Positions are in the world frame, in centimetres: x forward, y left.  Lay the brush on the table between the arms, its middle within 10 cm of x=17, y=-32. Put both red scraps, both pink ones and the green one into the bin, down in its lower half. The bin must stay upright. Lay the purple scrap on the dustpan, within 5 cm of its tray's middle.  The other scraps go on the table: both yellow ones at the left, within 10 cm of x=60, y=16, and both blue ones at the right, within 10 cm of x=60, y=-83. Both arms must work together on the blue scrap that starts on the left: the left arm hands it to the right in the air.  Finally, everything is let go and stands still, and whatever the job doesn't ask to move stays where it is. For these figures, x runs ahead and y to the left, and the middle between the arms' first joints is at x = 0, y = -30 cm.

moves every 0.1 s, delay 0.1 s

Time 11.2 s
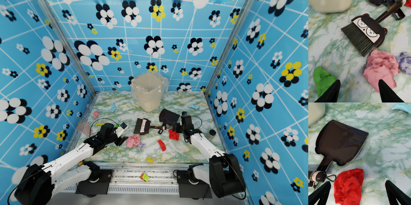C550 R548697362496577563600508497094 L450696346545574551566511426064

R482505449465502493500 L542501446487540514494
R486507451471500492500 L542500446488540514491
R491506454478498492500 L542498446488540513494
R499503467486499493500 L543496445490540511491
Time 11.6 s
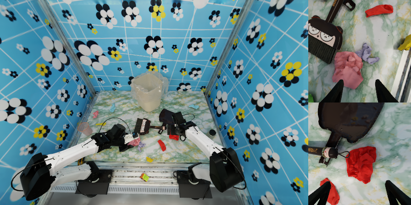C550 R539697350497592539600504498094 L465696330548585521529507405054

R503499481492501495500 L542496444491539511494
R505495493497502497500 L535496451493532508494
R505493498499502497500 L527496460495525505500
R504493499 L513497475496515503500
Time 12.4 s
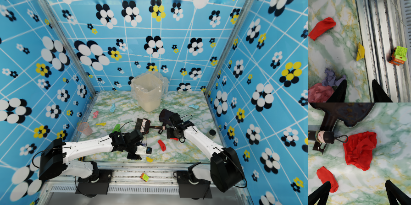C550 R539697344501595530600499498094 L481696311541591494484500401044

L501495495498503500500
L501496495498502500500
L501497496
L500500497
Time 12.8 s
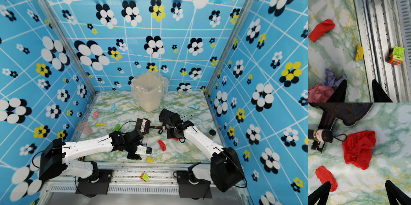C550 R540697343502595530600498498094 L482695311541591492482499402044

hold
hold
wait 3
R499508506496501501500 L509508501500504499500
R499516511491503501500 L517516500500509499500
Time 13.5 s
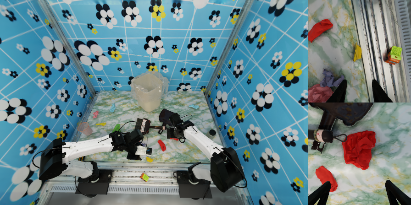C550 R539697344502595530600499498094 L482695310540591490481498402044

R499529515488504501500 L524526499501509499500
R499538514487504502500 L527530499502507498500
R498539510492502503500 L526529500502504496500
R497535509496501504500 L524528501502501495500
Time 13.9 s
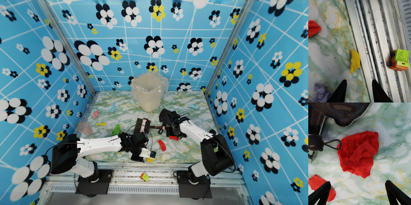C550 R540706347505598518600496494094 L487704308536592486473495404044

R496527508500500504500 L518524501502500496500
R499527503499500503500 L512522500502499497500
R500525498 L507518500
R501523496497499502500 L504516500
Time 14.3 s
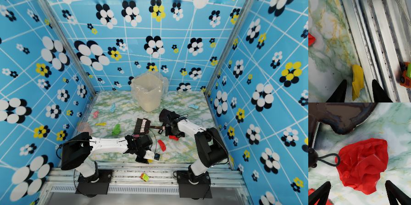C550 R538712351503598519600498493094 L493710308539591486471498404044

R502520493497499501500 L499514501
R503518491497499501500 L495514500
R504516490497499501495 L493512501501497501495
R504514490496499501495 L493510501500497501495
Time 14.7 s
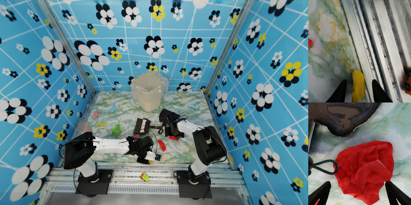C550 R538715352502598520600499493094 L495713308540590486471498404044

R503512490496499501494 L494509501500498501494
R503511491496499501494 L494509501500498501494
R503511490496499501494 L493509501500498502494
R503511490496499501494 L493509501500498502494
